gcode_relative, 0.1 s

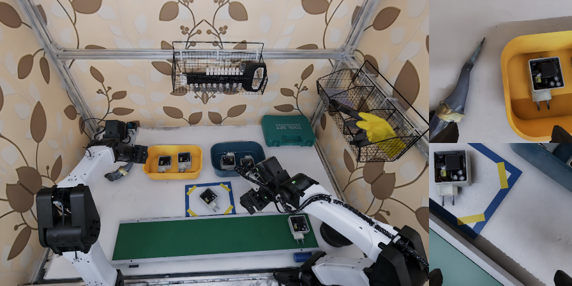R 259 -152 140, 39 27 -88, 57 -82 0, 94. L 468 280 150, 54 -12 -84, -19 -98 2, 80. Camera -107 30 867, 65 -7 -76, -9 -100 2

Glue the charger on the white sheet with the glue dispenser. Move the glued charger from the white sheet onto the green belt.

T1 G91 G1 X7.2 Y28.2 Z-3.7 A0.4 B-0.7 C1.8 S94.8
T2 G91 G1 X17.1 Y23.3 Z-4.1 A0.3 B-2.3 C-2.7 S77.6
